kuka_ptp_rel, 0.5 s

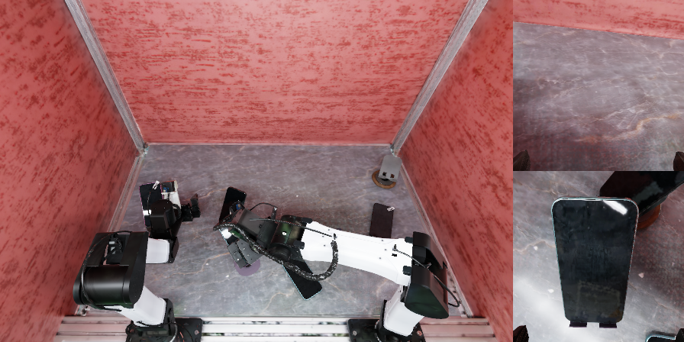R joints 68 99 83 -45 15 25, 204 74 171, 42 31 -85, 62 -78 2, 93. L joints 2 90 21 48 2 -5, 389 311 105, 94 -1 -35, 3 -99 10, 95. Camera -120 54 881, 63 0 -78, 0 -100 0

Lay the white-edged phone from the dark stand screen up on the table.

R: PTP_REL {A1 0.19, A2 0.18, A3 0.19, A4 -0.09, A5 0.38, A6 -0.17}
R: GRIP(93.9)
